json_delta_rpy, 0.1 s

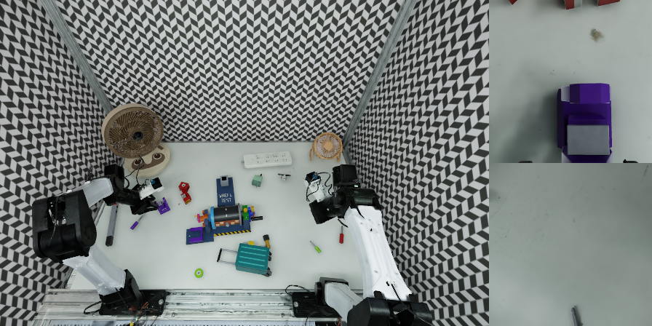R 248 -287 186, 38 18 -91, 43 -90 0, 0. L 341 321 62, 28 -42 -86, -87 -49 -4, 44. Camera -114 -60 871, 64 1 -77, 1 -100 -1

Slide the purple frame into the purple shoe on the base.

{"left": {"position": {"x": 0.7, "y": -0.5, "z": -1.7}, "rotation": {"roll": 0.2, "pitch": 0.0, "yaw": -0.1}, "grip": 0.48}}
